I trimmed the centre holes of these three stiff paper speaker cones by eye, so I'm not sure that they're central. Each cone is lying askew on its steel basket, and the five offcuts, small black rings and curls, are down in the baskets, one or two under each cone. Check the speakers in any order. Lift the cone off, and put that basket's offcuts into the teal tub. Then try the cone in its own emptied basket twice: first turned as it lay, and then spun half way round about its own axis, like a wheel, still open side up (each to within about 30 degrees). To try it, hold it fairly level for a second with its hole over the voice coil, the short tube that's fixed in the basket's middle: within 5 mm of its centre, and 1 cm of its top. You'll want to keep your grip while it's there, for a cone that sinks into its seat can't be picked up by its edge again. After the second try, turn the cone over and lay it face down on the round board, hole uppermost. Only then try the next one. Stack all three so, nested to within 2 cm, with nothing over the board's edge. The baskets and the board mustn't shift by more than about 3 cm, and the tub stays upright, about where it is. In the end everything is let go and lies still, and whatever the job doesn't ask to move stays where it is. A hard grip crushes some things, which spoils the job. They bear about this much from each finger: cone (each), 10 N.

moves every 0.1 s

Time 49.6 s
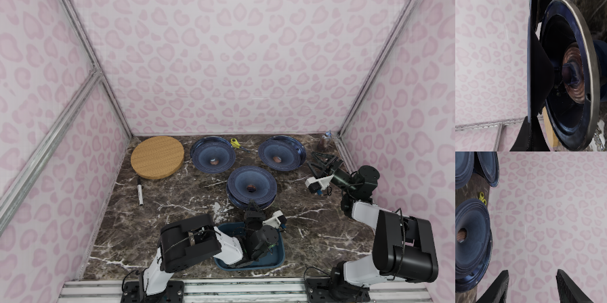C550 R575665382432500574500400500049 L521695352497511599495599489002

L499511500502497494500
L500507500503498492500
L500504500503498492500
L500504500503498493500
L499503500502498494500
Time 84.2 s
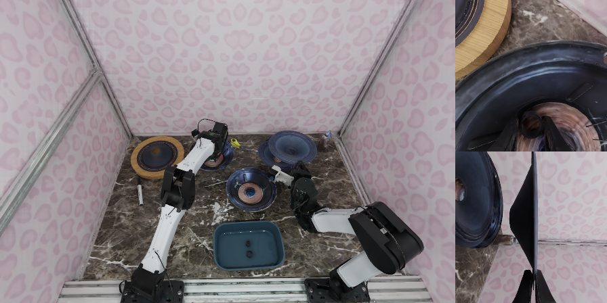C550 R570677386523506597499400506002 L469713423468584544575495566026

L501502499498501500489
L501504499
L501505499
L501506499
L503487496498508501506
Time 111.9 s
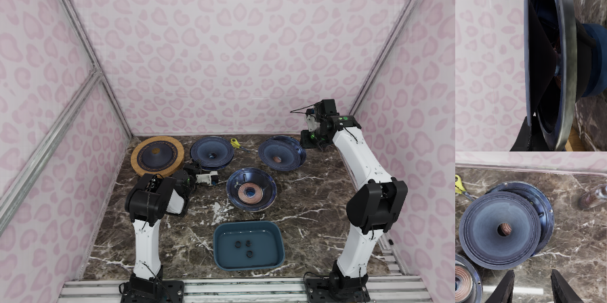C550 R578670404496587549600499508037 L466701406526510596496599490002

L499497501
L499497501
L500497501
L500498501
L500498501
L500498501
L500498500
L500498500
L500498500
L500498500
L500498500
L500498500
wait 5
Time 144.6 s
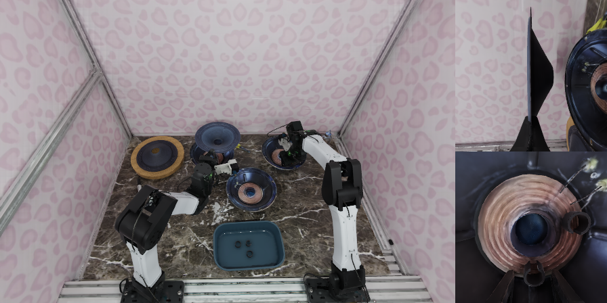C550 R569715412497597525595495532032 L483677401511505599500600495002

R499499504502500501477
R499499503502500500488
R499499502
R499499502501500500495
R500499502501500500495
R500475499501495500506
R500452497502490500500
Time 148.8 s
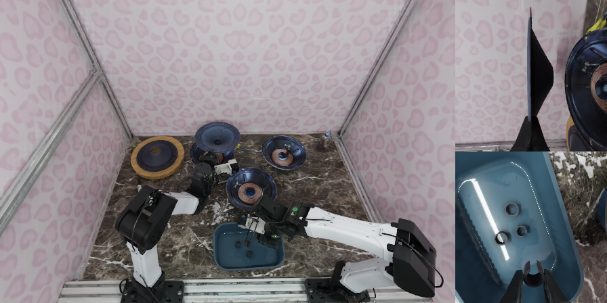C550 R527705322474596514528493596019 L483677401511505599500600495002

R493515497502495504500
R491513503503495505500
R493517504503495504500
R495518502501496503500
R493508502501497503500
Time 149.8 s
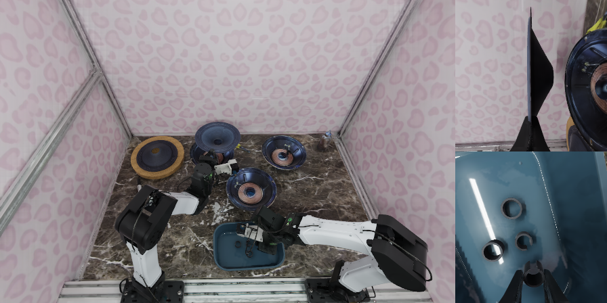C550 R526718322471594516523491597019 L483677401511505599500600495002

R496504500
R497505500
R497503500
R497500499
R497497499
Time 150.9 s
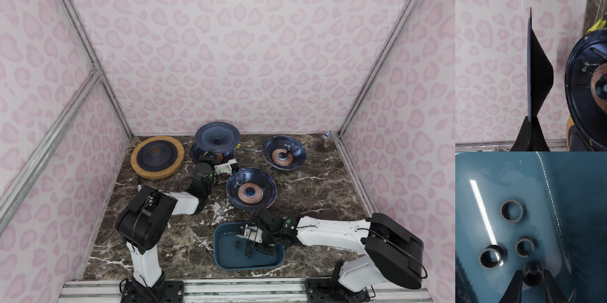C550 R525720322470594516523491597019 L482677401511505599500600495002

R500497500
R500497500
R499497500
R499497501
R498497501
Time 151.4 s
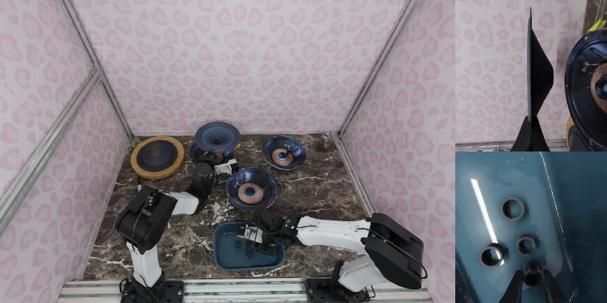C550 R526721321470594515522492597019 L482677401511505599500600495002

R498497501
R498497501
R498498501
R498498501
R499499501
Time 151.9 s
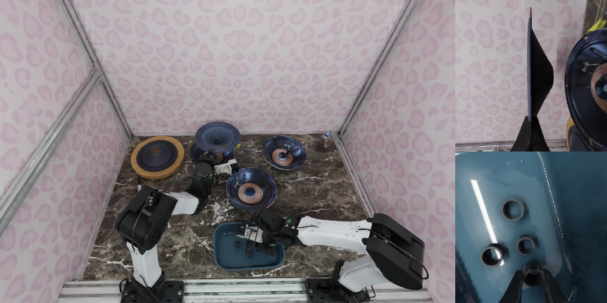C550 R525720322470594515523492597019 L482677401511505599500600495002

hold
hold
hold
R499500501500500500519
R500500501500500500519
R500500500500500500512
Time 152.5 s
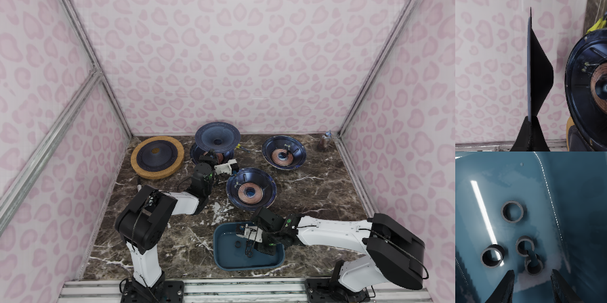C550 R525720322469594515523492597037 L482677401511505599500600495002

R500500500
hold
hold
R501479500500504500500
R501457499501508501500
R502440501501512502500
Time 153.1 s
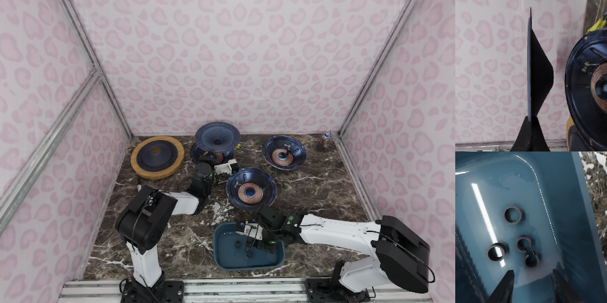C550 R524711323467593517526491596037 L482677401511505599500600495002

R506436502501515501500
R517453510499519498500
R526469519497522496500
R535487536497525496500
R538496550498527497500
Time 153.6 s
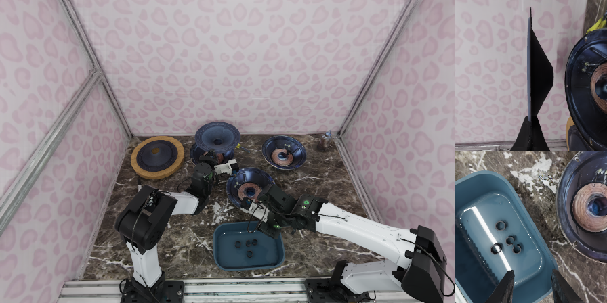C550 R528692332467591525548493588037 L482677401511505599500600495002

R537501558499527499500
R534504562500526501500
R531505564500525502500
R528504567502525503500
R525501569503525503500
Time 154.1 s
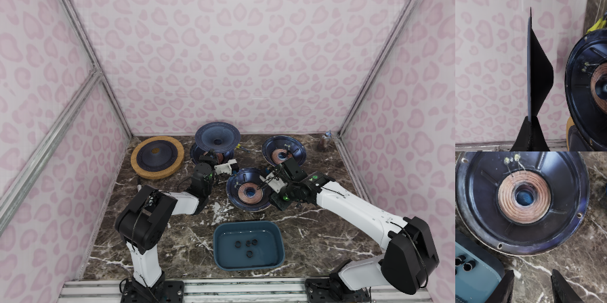C550 R543692356478591535576493565037 L482677401511505599500600495002

R525501570504525504500
R527501571504526504500
R529502571503527504500
R529503570503527504500
R529503570503528504500
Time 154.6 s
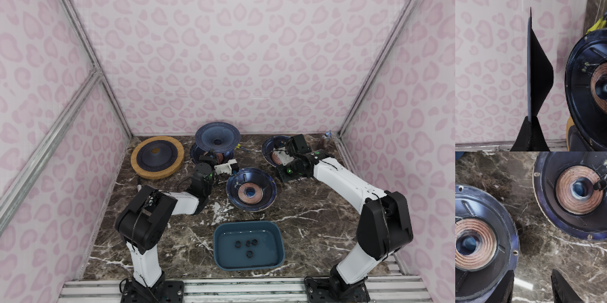C550 R555691384486589543593497537037 L482677401511505599500600495002

R531505569503528503500
R532505569502528503500
R533506567502529503500
R535509564500529503500
R534514558499530503500
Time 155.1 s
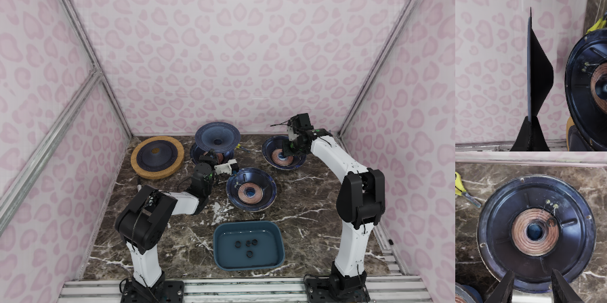C550 R566689413496586551600502504037 L482677401511505599500600495002

R532518554498531503500
R523532538497533503500
R513544524497535504500
R508551509496531503500
R505550505497526502500
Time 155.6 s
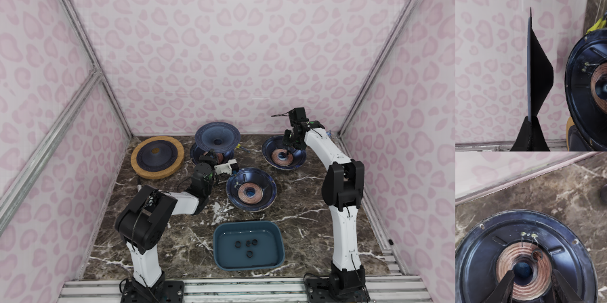C550 R573699427509587549595508469037 L482677401511505599500600495002

R503542505499518500500
R503537506501512499500
R503529505501507498500
R503525503500505497500
R502521502500504497500
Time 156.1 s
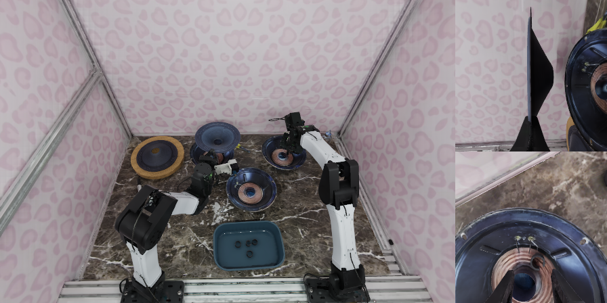C550 R573704428512586549591510459037 L482677401511505599500600495002

R502520501499503497500
R502521500499503497500
R502520499498503497500
R501519499498502497500
R501514499
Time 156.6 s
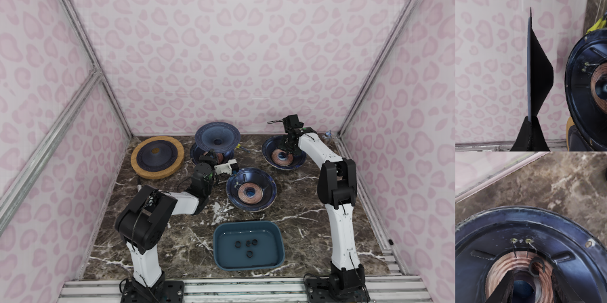C550 R573709428515587548590508457037 L482677401511505599500600495002

R501506500
R501499501
R501496502
R500497501
R500497500
R500497501
R500497500
R500497501
R500497500
R500497500
R500498500
R500497501
R500498500
R500498500
R500498500
R500498500
R500498501
R502502501
R504507501
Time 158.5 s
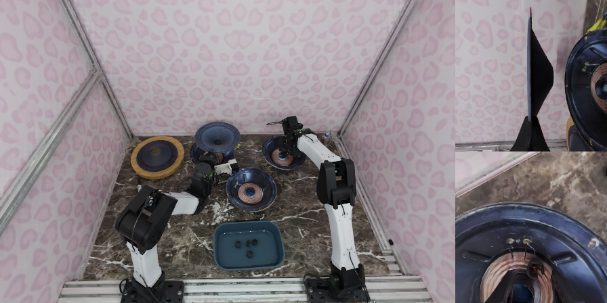C550 R574710428516586548590507457037 L482677401511505599500600495002

R504511501
R502516500
R503515499
R502511499
R502508500
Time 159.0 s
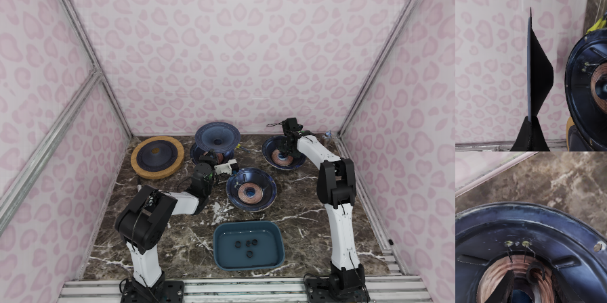C550 R574712428516586549590507457037 L482677401511505599500600495002

R502509499
R502509498499500500477
R502509498498500500477
R501508497498500500487
R501506498
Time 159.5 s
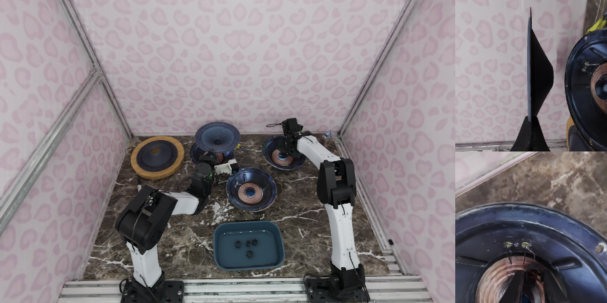C550 R574713428516586549590508457019 L482677401511505599500600495002

R501506498
R501506498
R498483493497497501506
R496460489495494502500
R490446479494491502500
R484435473495490503500
R478448454495490502500
R474456442496490503500
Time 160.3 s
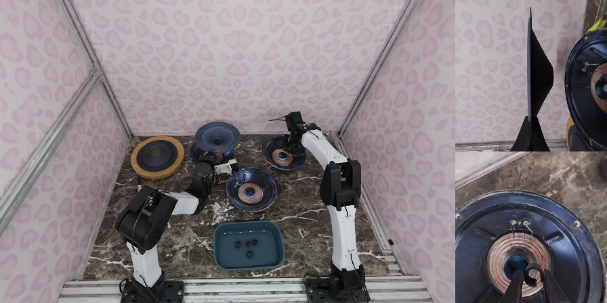C550 R572702420511590542593506463019 L482677401511505599500600495002

R467468432497490503500
R464476432498490503500
R464481436499491504500
R466483439500492504500
R467482440501493505500
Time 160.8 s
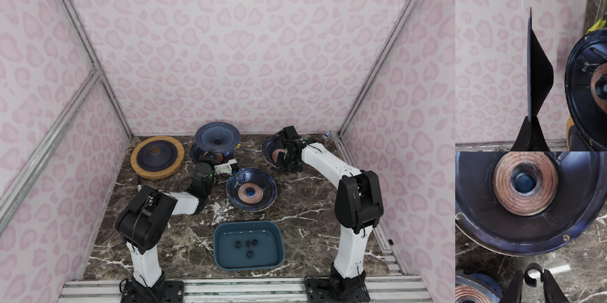C550 R560700390505594533597503476019 L482677401511505599500600495002

R467481440502494505500
R468482439501494505500
R468484439501495505500
R469486437499495505500
R470489435498496505500
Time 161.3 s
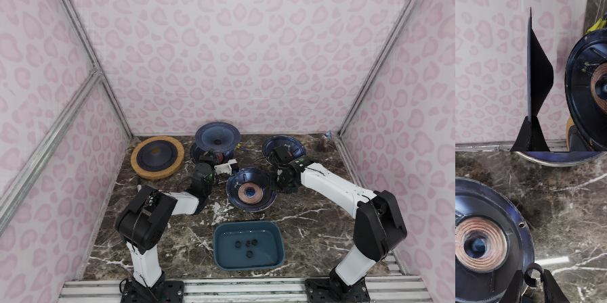C550 R548698365498595531599506487019 L482677401511505599500600495002

R472489433497496505500
R474491431497496504500
R475492431496496504500
R476493430495497504500
R478493431495498503500
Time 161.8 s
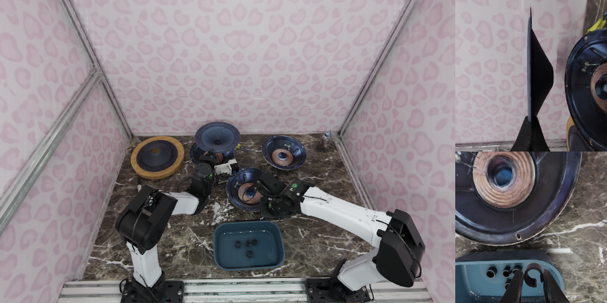C550 R535697338491596526600509499019 L482677401511505599500600495002

R479494431495498502500
R482499436495498502500
R485504441495499502500
R492517457495500502500
R494527470495499503500
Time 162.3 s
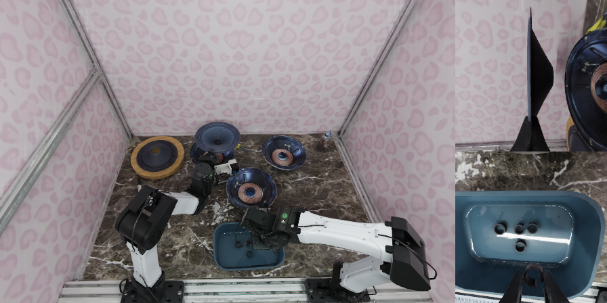C550 R527702315489598518599510508019 L482677401511505599500600495002

R497537486496500504500
R495542496498499505500
R492540501499500505500
R490535502500499505500
R488518503501499505500
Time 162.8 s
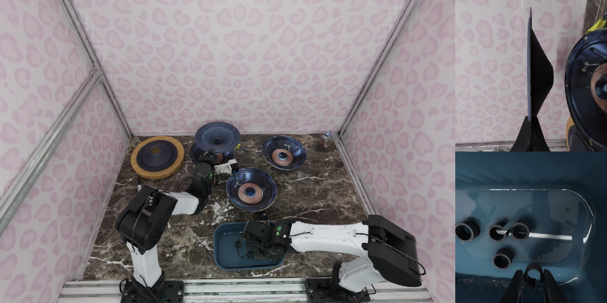C550 R529719312489599513599510507019 L482677401511505599500600495002

R489505503502499505500
R491497503502499504500
R495497501
R499498500
R500498499
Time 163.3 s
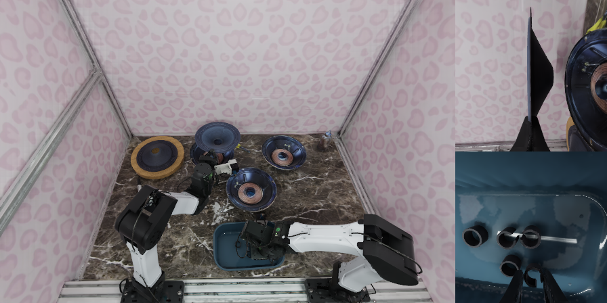C550 R526720313485598515599514508019 L482677401511505599500600495002

R501498499
R501498499
R501498500
R501498500
R501498500
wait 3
R499498501
R499498501
hold
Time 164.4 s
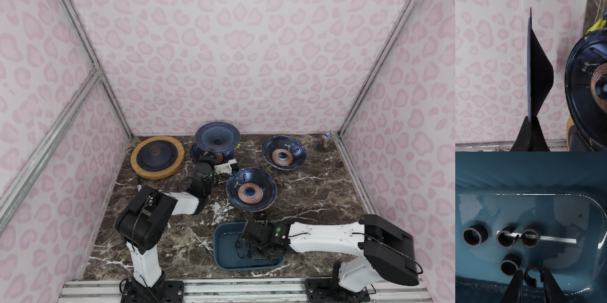C550 R526720313485598515599514508019 L482677401511505599500600495002

hold
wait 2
R499500500500500500519
R499500500500500500519
R499500500500500500512
hold
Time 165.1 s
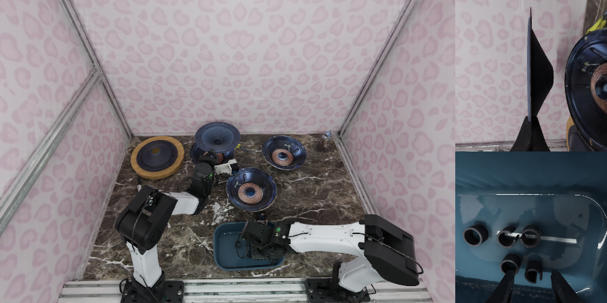C550 R526720313485598515599514508037 L482677401511505599500600495002

hold
hold
R500479500501501500500
R500458500503501499500
R500441502504501500500
R504436502504501499500
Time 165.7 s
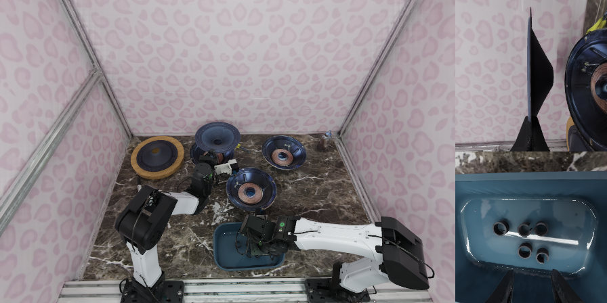C550 R523706314481597518598517509037 L482677401511505599500600495002

R517447509503502495500
R526458516503502492500
R535471530504501491500
R540478542505501492500
R541483549506499493500
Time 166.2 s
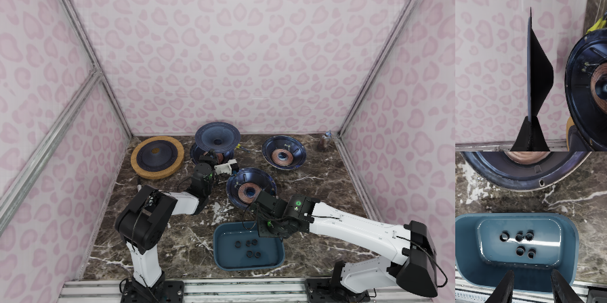C550 R532690325486596523599513504037 L482677401511505599500600495002

R538484552506496494500
R534484554507495496500
R532483556508494496500
R530485556507493496500
R527486557507493497500
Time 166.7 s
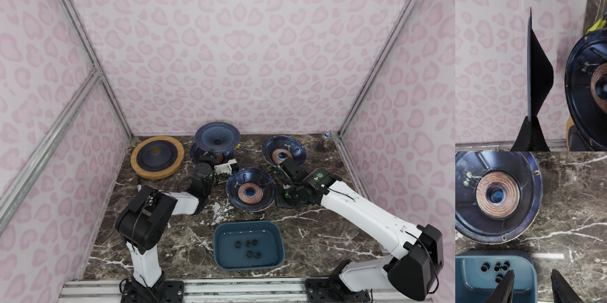C550 R548683348492594532600508502037 L482677401511505599500600495002

R526489558506493497500
R525489559506493498500
R524488561506493498500 L521502500
R523487562507493499500 L541504501500498500500
R523488562507493499500 L559506502500497500500
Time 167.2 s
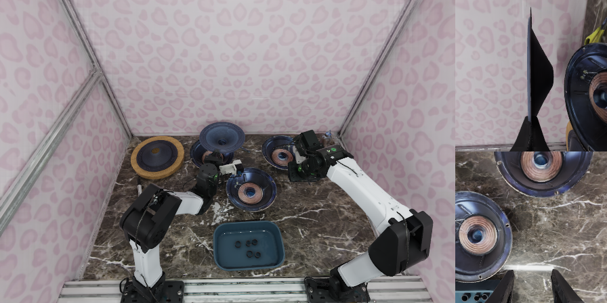C550 R563677371496592539600503503037 L491677401512504599500600496002

R523488563507494499500 L563508502499495500500
R523488563507494499500 L555510502498493500500
R524488564507494499500 L551510503497491500500
R525489563507495499500 L551512503497491500500
R525490562507495500500 L553513503497492500500
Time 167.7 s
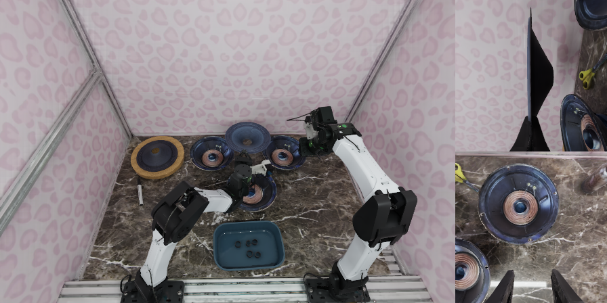C550 R576670396499588548600499505037 L518678401510503599501600496002

R514497541504495500500 L553515502497492500500
R503503521501495501500 L553517501496492500500
R495507506499496501500 L553517501496492501500
R491506505499496502500 L554517500496493501500
R492505506500497502500 L550518500496493502500
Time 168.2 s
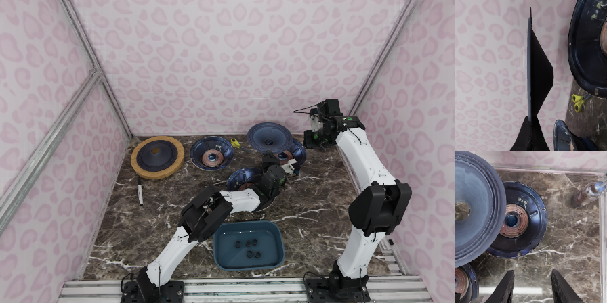C550 R581669402499587550600497506037 L543680402505503600504600497002

R492505506500497503500 L546519499496494502500
R493506506 L541521499495494503500
R495504505 L537522499495494503500
R497501504 L530527499495495504500
R498498503 L523533498496496504500
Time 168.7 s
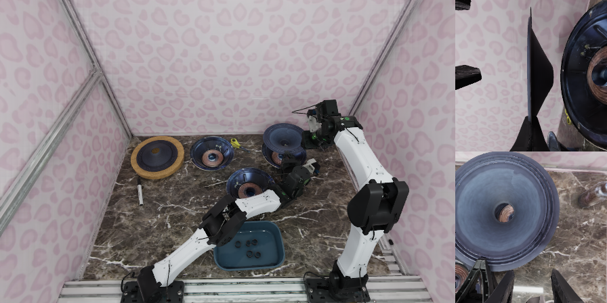C550 R579671403496587549600500509037 L561682402502504600506600496002

R500497503 L512540498496496505500
R501498501 L505542498496497504500
L500537498497497504500
L500528498498498501500
L500521498
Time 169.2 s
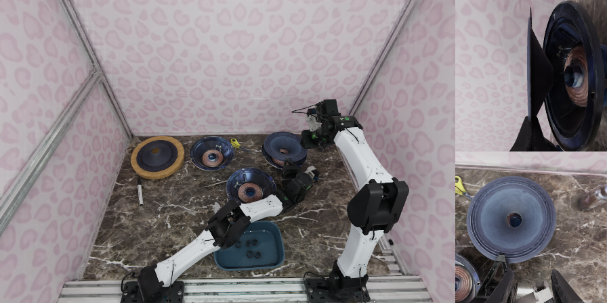C550 R579670404495587550600500509037 L563694402499507600501600493002

L501518498
L501516498
L500516498
L501514498
L501512498
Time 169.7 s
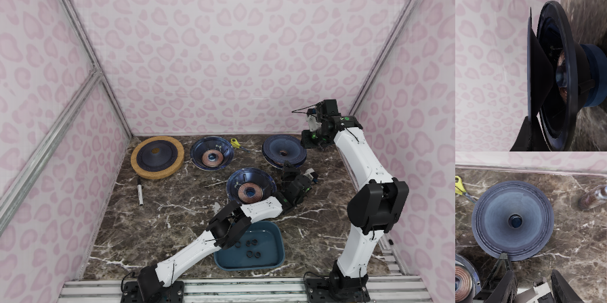C550 R579670404495587550600500509037 L563698402499508600500600492002

L501510498
L500508498
L500505498
L500504498
L501504498
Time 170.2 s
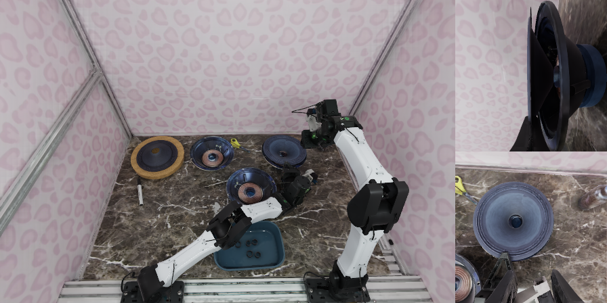C550 R579670404495587550600500509037 L563699402499508600501600492002

L500505498
L501505498
L501504498
L501502499
hold
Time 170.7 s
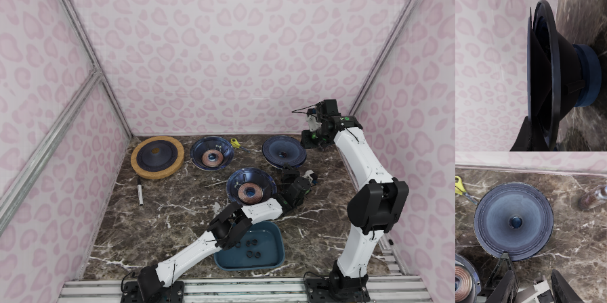C550 R579670404495587550600500509037 L563701402498508600502600492002

hold
hold
hold
hold
hold
hold
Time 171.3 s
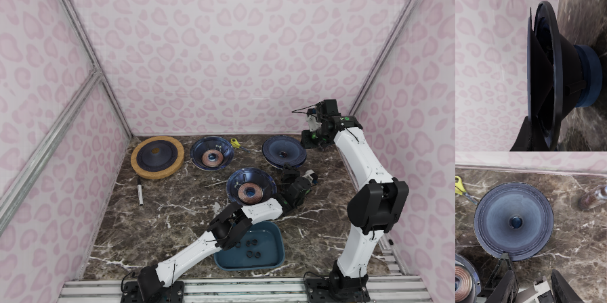C550 R579670404495587550600500509037 L563701402498507600503600493002

hold
hold
hold
hold
hold
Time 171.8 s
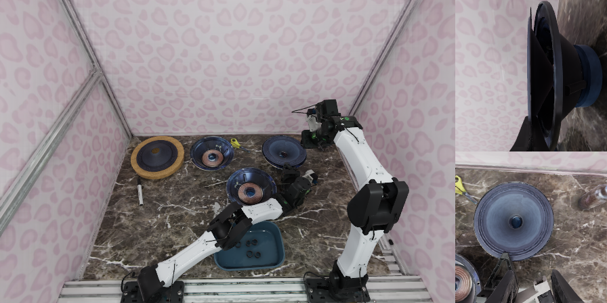C550 R579670404495587550600500509037 L563701402498507600503600493002

hold
hold
hold
hold
L500494500
L500488500
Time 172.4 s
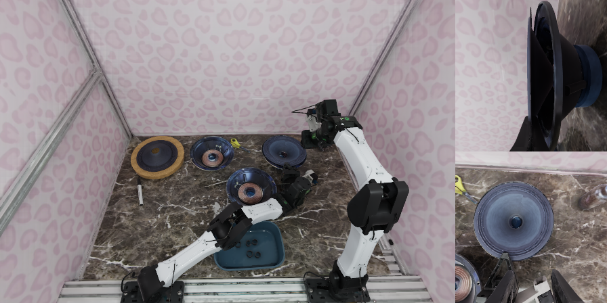C550 R579670404495587550600500509037 L563701402498507600503600493002

R513499504500504500512 L500473498
R527499509500507499512 L500458496
R531483508502505500507 L499442493500502500500
R530468508504502501500 L498427491501503499500
R508468501509488502500 L491429489502506498500
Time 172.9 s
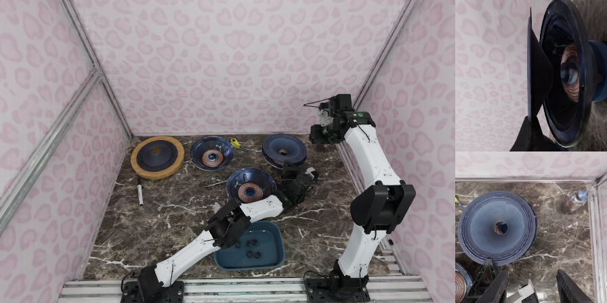C550 R589662405499584555600499503049 L562692401498509600500600491002

R487478493513475502500 L485439488502510498500
R473491486517466501500 L480457486502514499500
R467484489524462501500 L480464486503516497500
R466476497532460500500 L476466484504520496500
R467474502536460498500 L472464483505522494500
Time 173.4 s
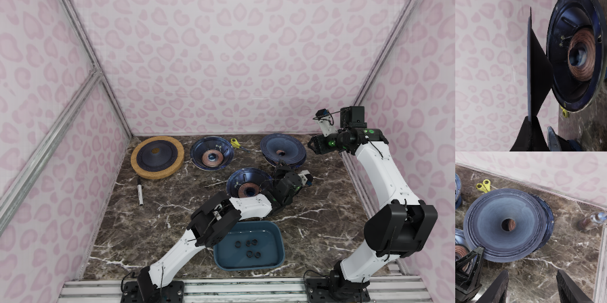C550 R582661396476573564592497539049 L553686394514513598495599488002

R468478502537461496500 L467460480506526493500
R467479501538462495500 L467455477507529491500
R468479499540463494500 L465455472507533491500
R469478497541464493500 L463455468508536491500
R470477496543465492500 L461458463508539491500
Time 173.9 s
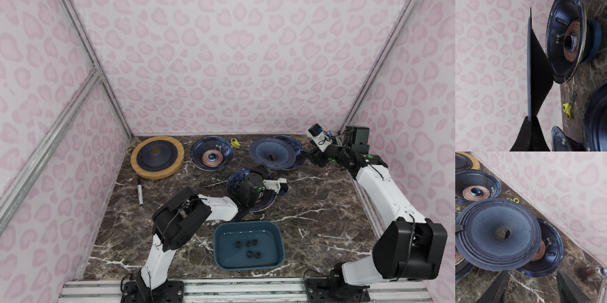C550 R572661392450550571568471568049 L533682386544513589495599488002

R470476495543465491500 L461460459508541492500
R470477492544466490500 L461463455508543493500
R471477490544467490500 L462465451508545494500
R470479486545468490500 L462469448508546495500
R469481485545468490500 L462474444508547496500
